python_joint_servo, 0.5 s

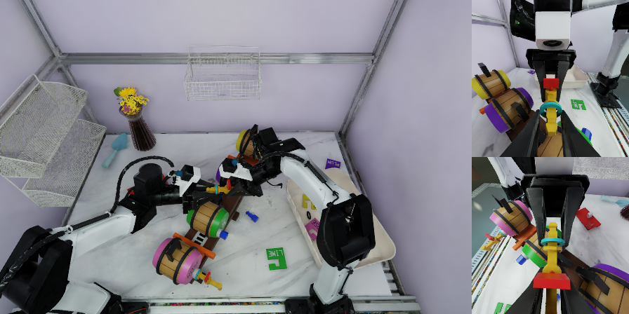R joints 22 101 89 -63 -52 -70, 294 -43 215, -14 79 -59, 99 17 -2, 19. L joints -26 84 44 25 53 10, 285 10 226, 16 -98 -15, -99 -17 3, 29. Camera -126 -55 884, 64 -1 -77, -2 -100 0
right.servo_j([0.384, 1.755, 1.557, -1.098, -0.902, -1.225])
right.gripper.move(0.019)
left.servo_j([-0.458, 1.469, 0.765, 0.439, 0.922, 0.183])
left.gripper.move(0.029)

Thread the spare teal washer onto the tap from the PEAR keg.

right.gripper.move(0.000)
left.servo_j([-0.458, 1.468, 0.765, 0.446, 0.921, 0.183])
left.gripper.move(0.050)
